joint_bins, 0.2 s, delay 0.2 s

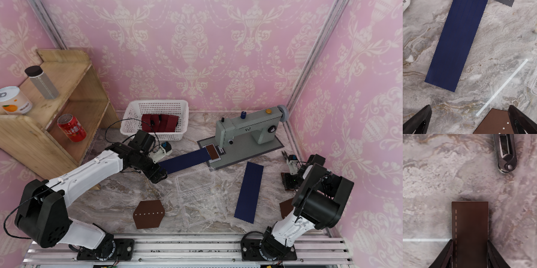R joints -37 96 44 -22 -13 -34, 274 -465 16, 36 0 -93, -1 -100 -1, 40. L joints -28 85 61 -44 9 19, 281 131 131, 26 -31 -91, -75 -66 1, 94. Camera -128 -55 867, 63 0 -77, 0 -100 0

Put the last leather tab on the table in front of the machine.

128 128 128 128 128 128 144 128 128 128 128 128 128 255
